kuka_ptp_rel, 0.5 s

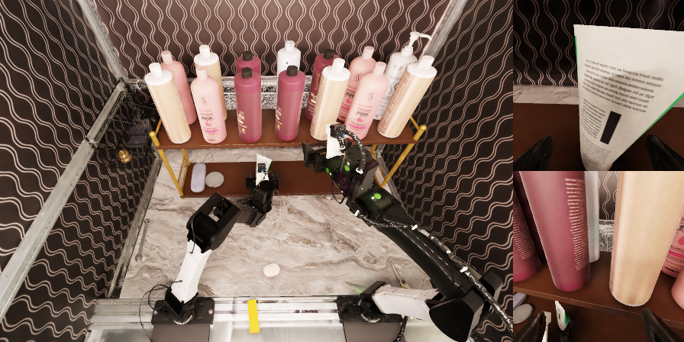R joints 32 71 70 -3 15 1, 384 -133 407, 96 26 -9, 26 -96 0, 92. L joints -39 128 68 49 -40 -10, 501 37 113, 99 3 -15, 4 -100 3, 87. Camera -122 51 907, 63 1 -78, -1 -100 -2

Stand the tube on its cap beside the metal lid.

R: PTP_REL {A1 0.10, A2 0.04, A3 -0.08, A4 -0.27, A5 0.26, A6 0.00}
R: GRIP(92.2)
L: PTP_REL {A1 1.60, A2 3.20, A3 4.92, A4 -1.75, A5 1.41, A6 0.25}
L: GRIP(81.7)
